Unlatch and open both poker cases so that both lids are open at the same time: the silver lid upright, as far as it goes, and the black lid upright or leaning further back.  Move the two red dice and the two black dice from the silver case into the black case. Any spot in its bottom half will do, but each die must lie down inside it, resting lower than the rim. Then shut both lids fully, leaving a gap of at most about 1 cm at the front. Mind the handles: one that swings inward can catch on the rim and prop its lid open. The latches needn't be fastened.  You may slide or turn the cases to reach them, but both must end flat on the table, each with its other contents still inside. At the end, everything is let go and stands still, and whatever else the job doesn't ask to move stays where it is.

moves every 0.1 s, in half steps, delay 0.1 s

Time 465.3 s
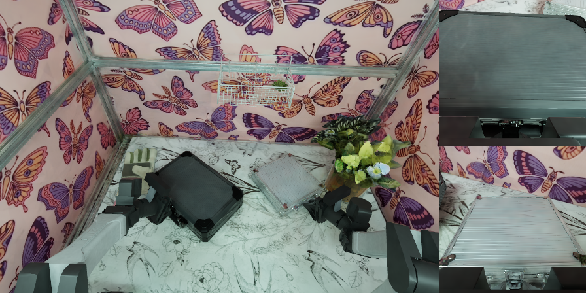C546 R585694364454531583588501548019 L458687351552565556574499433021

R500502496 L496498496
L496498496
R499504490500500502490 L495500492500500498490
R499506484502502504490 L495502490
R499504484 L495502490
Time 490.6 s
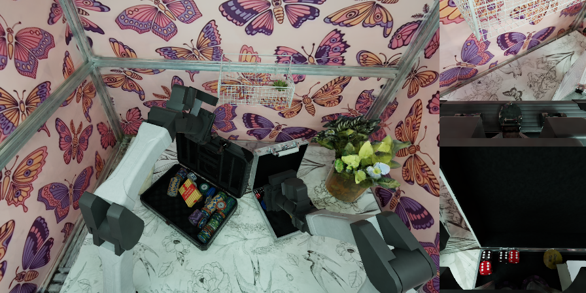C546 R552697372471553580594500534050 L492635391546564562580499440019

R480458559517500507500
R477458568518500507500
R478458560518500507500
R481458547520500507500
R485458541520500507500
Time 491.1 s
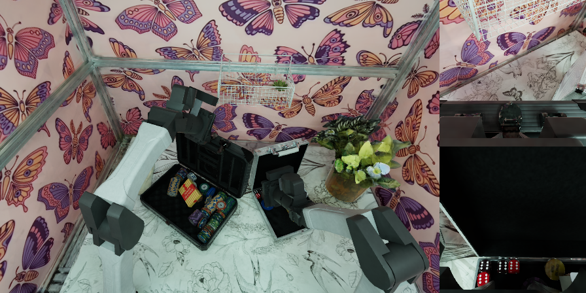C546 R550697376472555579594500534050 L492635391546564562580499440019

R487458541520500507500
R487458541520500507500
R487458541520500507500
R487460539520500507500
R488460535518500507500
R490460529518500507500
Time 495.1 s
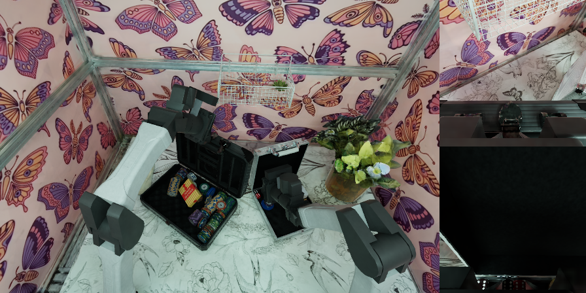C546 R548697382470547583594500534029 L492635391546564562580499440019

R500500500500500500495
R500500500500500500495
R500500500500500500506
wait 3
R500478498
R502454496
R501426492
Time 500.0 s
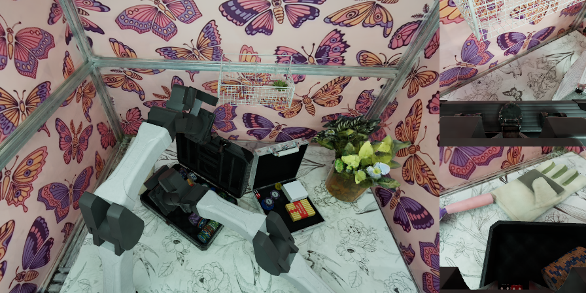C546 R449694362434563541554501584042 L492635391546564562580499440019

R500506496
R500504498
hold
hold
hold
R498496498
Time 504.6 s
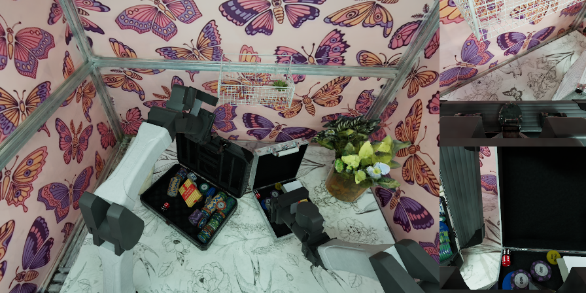C546 R549687361464528589593499537042 L492635391546564562580499440019

R490498533513506509500
R492480525513504509500
R495466522513504509500
R495470518511502507500
R495480514506502506500
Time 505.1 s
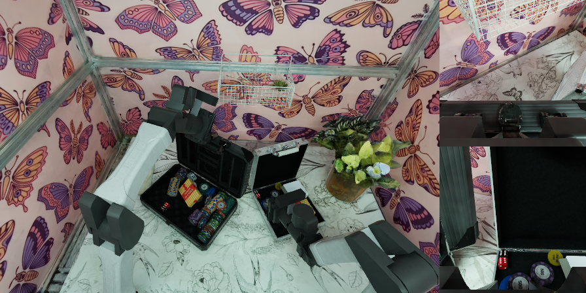C546 R549691364466524591594499535042 L492635391546564562580499440019

R497484512504502504500
R497490510
R500496506
hold
R500504498
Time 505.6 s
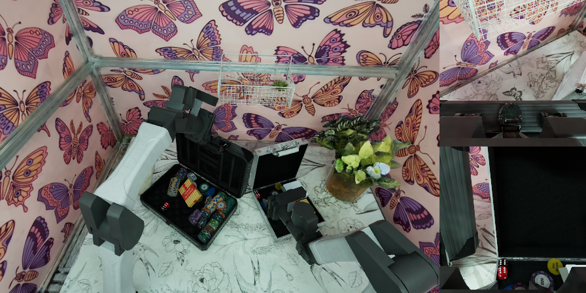C546 R548688366466520592594500535042 L492635391546564562580499440019

R500504498
R500504498
R502504500
R500504498
R500504498
R500504498
R502504500
R500504500
R500504498
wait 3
R489500521500502500530
R479500542500502500530
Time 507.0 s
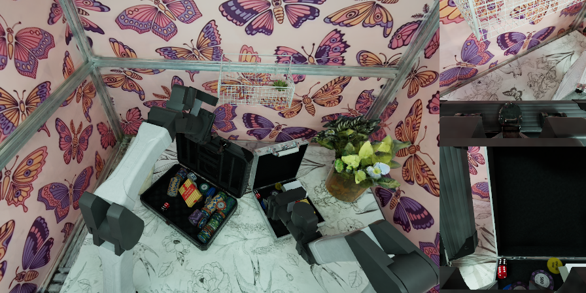C546 R549688366467521592594500534048 L492635391546564562580499440019

R474504558500504500519
R472508556
R480524537
R490536523
R497528510
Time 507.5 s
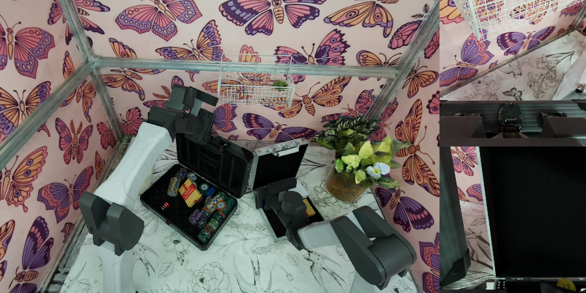C546 R544691377468521592594500533073 L492635391546564562580499440019

R496508506
R495484508506500504500
R495478508508500505500
R497480508508500505500
R496482506506500504500
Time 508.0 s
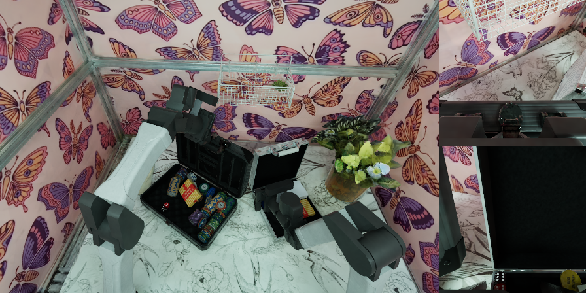C546 R544695377468524592594500533073 L492635391546564562580499440019

R496486504506500504500
R498490502
R498492502
hold
hold
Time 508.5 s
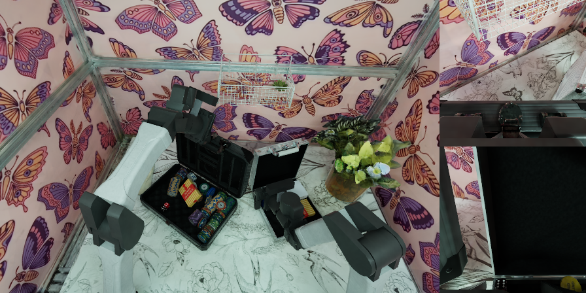C546 R544693378468521592595500533073 L492635391546564562580499440019

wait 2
R500502498500500500482
R500502498500500500482
R500502498498500500493
R500502498498500498508
hold
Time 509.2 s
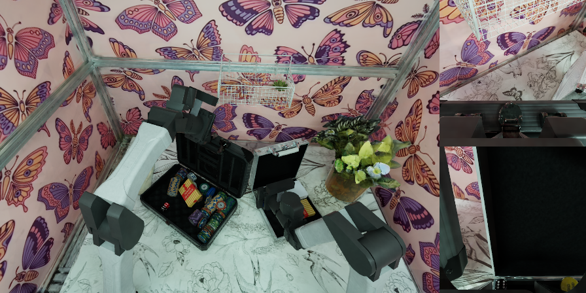C546 R544692378468520593595500533056 L492635391546564562580499440019

hold
hold
hold
hold
R500506502
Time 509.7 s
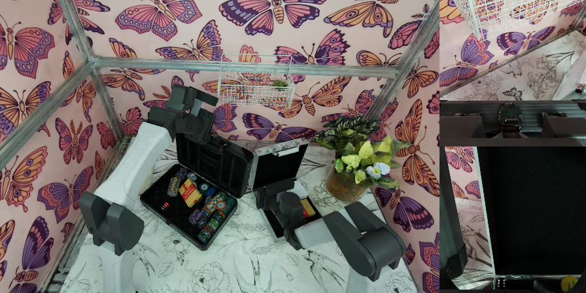C546 R543693377468521592595500533054 L492635391546564562580499440019

R498510504
R498514506
R499518508
R497522508
R497520508
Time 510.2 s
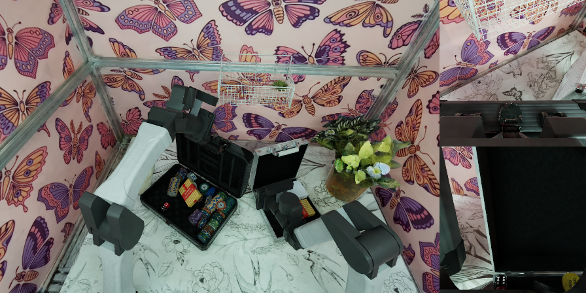C546 R543695378468522592595500532054 L492635391546564562580499440019

R499514508
R498514504
R500514502
R500514502
R500514500
R500516500
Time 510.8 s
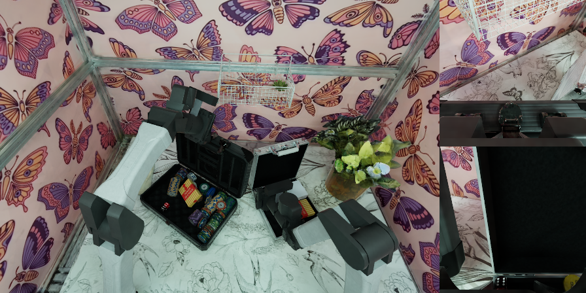C546 R543695379468520593595500532054 L492635390546564562580499440019

R500514500
R502514498
R502514496
R502514496
R502514496
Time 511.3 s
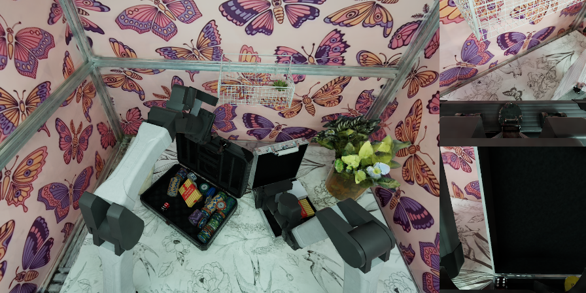C546 R543695379468519593595501532054 L492635390546564562580499440019

R502514496
R502514496
R502514496
R502514496
R502506498496500498492
R502500500496500498492
R506500502496502498488
R510500501
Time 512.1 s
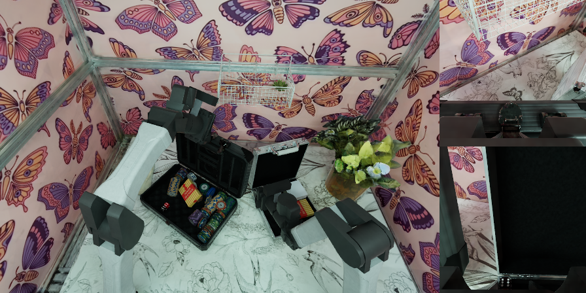C546 R541695379467519593594501533043 L492635390546564562580499440019

R510500499496500498486
R516500501
R516500501498502498487
R522500503498506498500
R522500501498506496495
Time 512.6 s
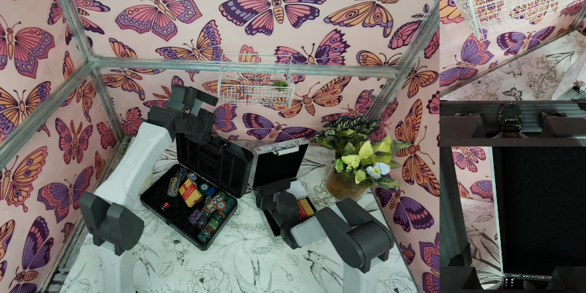C546 R540695379464519591593501536023 L492635390546564562580499440019

R524500502498508496500
R522506507496510496500
R521510511492512495500
R521514509490512495500
R520518507487512493500
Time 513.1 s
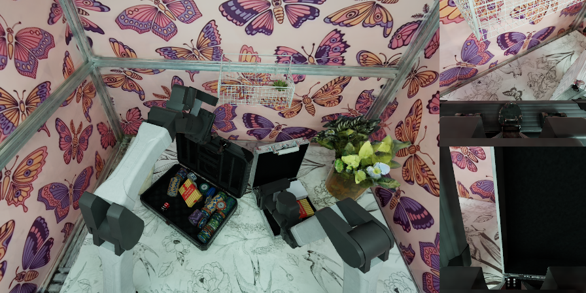C546 R540696380465521591594501535021 L492635390546564562580499440019

R514506505494508496500
R512504501494506498500
R510502499
R508502499
R508502499
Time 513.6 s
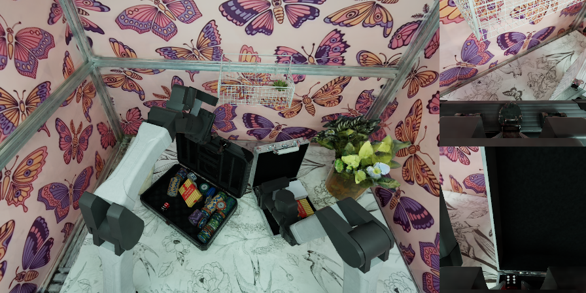C546 R542697380468524592595501532021 L492635390546564562580499440019

R508502499
R508502497
R508502497
R508502497498502498495
R508502497498502498495
R508500497498502498492
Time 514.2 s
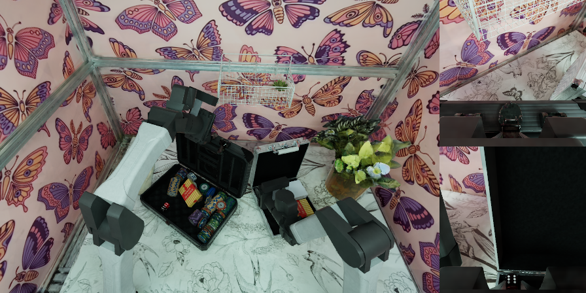C546 R542698380469525592595500532017 L492635390546564562580499440019

R506496500500502500494
R506496500500502500495
R506496500500502500495
R506496500500502500495
R504496500500502500495
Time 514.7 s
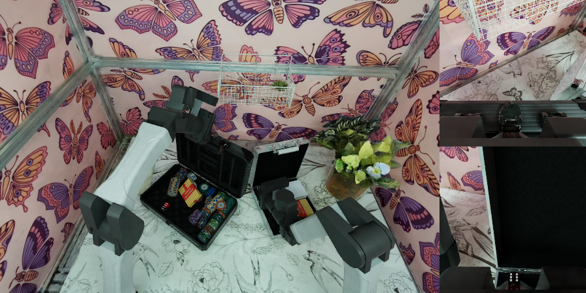C546 R542698380469526592595500532013 L492635390546564562580499440019

R502496500500500502506
R500496500
hold
R498496500
R498496500
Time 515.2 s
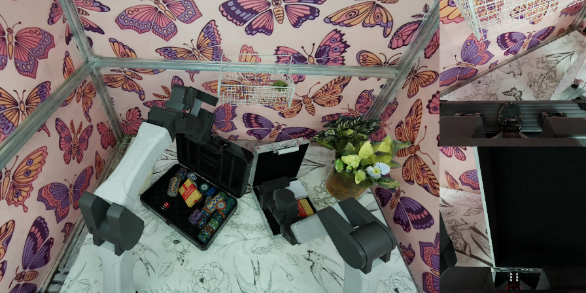C546 R543698380470527592595500531013 L492635390546564562580499440019

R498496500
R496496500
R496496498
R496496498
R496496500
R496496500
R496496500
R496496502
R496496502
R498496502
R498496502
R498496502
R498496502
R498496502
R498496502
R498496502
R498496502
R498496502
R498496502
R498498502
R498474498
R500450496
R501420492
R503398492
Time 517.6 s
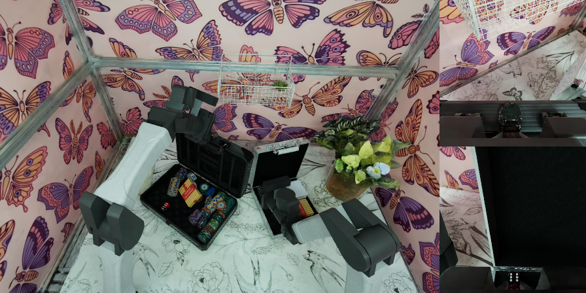C546 R543696380470528591595500531013 L492635390546564562580499440019

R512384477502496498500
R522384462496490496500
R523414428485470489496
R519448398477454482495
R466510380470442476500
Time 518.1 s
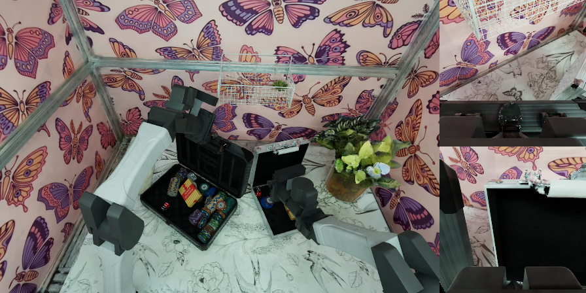C546 R547672373464526590593501537000 L492635390546564562580499440019

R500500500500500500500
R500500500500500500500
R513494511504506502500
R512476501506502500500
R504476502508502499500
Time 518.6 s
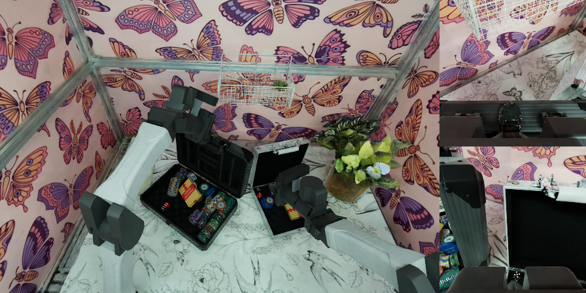C546 R547670367456531585589501546000 L492635390546564562580499440019

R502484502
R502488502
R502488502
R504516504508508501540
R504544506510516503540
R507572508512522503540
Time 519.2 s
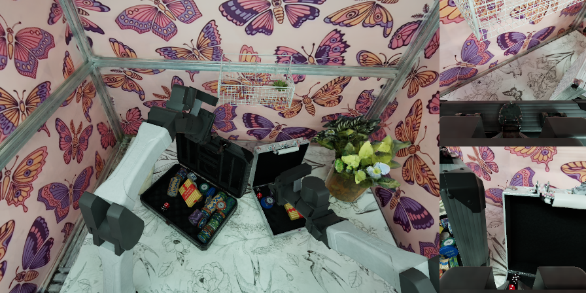C546 R548670367458529586590500544022 L492635390546564562580499440019

R503582514514526505523
R503570518518526507508
R504546524523526508500
R504506526525520510500
R500478524523514510500
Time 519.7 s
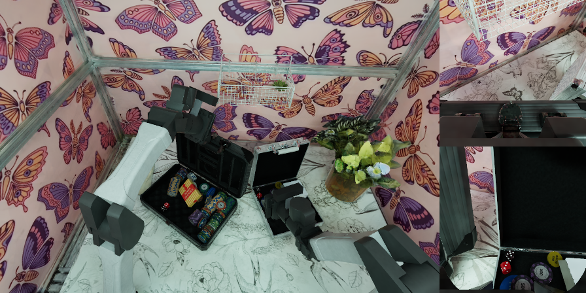C546 R549690366469529591594498533055 L492635390546564562580499440019

R499468520519508509500
R497476514513504507500
R497490508506502506500
R496496506504502504500
R496500504
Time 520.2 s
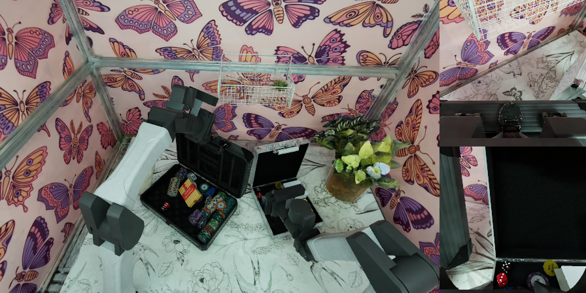C546 R549686368472520594596499529055 L492635390546564562580499440019

R498504502
R498504500
hold
hold
R496504504492486495473
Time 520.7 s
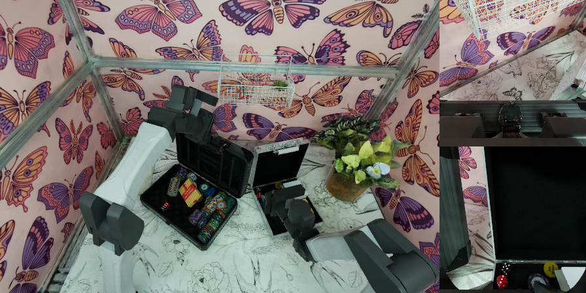C546 R549686369473519594596499528055 L492635390546564562580499440019

R492504507485472491473
R485506511477456486485
R487502511473446484506
R480500503471438482500
R476506494469434480500
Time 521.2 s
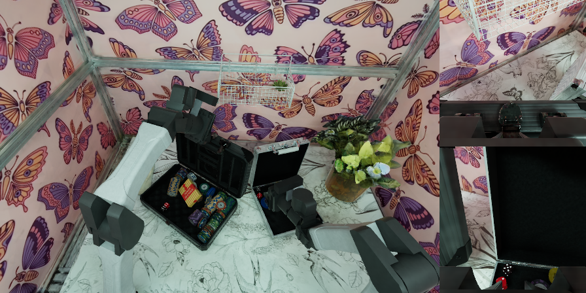C546 R548687373459529587590499543028 L492635390546564562580499440019

R475514482467436480500
R478522475467440482500
R482538475471454486500
R486552475475468490500
R488556477482480493500
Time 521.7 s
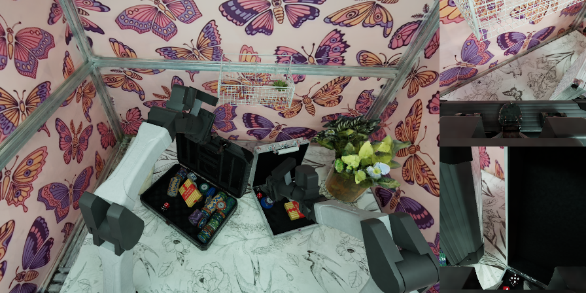C546 R544685376439542567573498568027 L492635390546564562580499440019

R489546487488488495500
R492522497496492498500
R496506500500494498500
R498494502
R498490502
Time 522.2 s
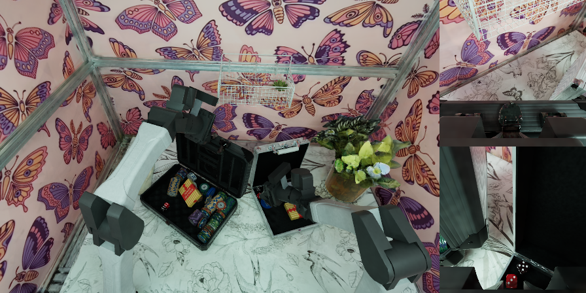C546 R544693373437549561570502571027 L492635390546564562580499440019

R498492502
R498492502
R498492502
R498492502
R498496500
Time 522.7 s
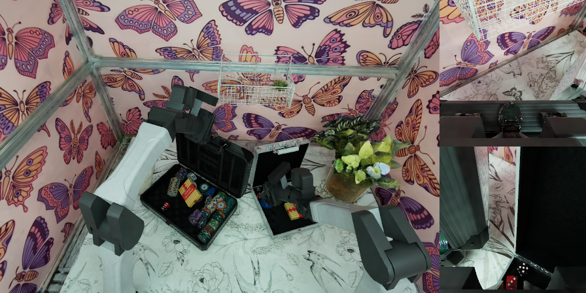C546 R543693374436548560569501572027 L492635390546564562580499440019

hold
hold
hold
hold
hold
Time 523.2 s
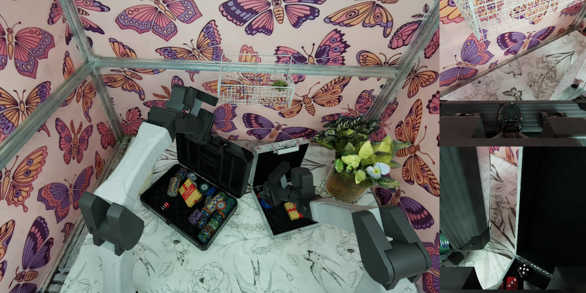C546 R543693374436548560568501573027 L492635390546564562580499440019

hold
R500506502
R498512504
R496520504
R496528506
R497530508
R497530508
R498520506
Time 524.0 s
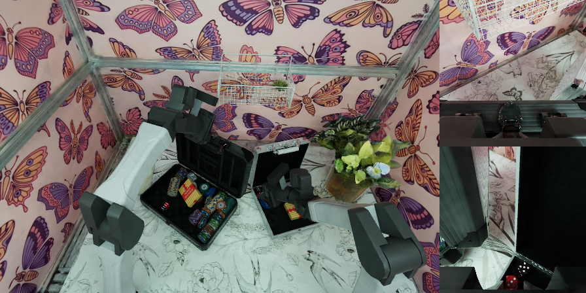C546 R543696374436549559568502573027 L492635390546564562580499440019

R498512504
R498508502
R498508502
R500510500
R500512498
